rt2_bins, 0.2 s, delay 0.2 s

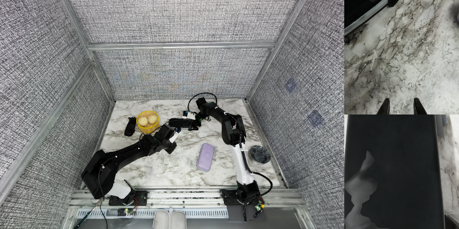R 477 -65 16, 4 55 -84, 99 -13 -3, 92. L 272 63 101, 42 -38 -82, -70 -72 -3, 26. Camera -144 50 885, 64 2 -77, 0 -100 -2

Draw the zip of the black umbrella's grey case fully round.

0 128 128 128 128 128 128 0 128 128 128 129 128 128 185
